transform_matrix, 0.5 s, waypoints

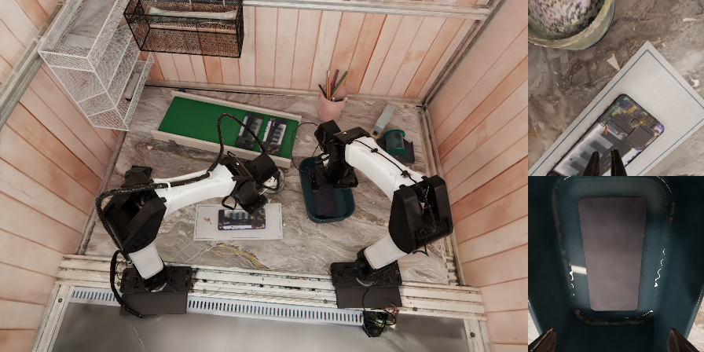R 246 -213 98, -1 0 -100, 7 -100 0, 86. L 207 24 69, 9 -12 -99, -75 -66 1, 10. Camera -151 0 942, 46 -2 -89, -3 -100 0
right matrix: 0.998 0.065 -0.013 0.246 0.065 -0.998 -0.004 -0.213 -0.014 0.003 -1.000 0.098; gripper: 0.086
left matrix: 0.652 -0.753 0.092 0.207 -0.743 -0.658 -0.120 0.024 0.151 0.010 -0.989 0.069; gripper: 0.010

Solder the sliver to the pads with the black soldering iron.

right matrix: 0.998 0.066 -0.013 0.247 0.065 -0.998 -0.005 -0.213 -0.013 0.004 -1.000 0.098; gripper: 0.087
left matrix: 0.824 -0.530 0.199 0.230 -0.517 -0.848 -0.116 0.216 0.231 -0.007 -0.973 0.109; gripper: 0.047
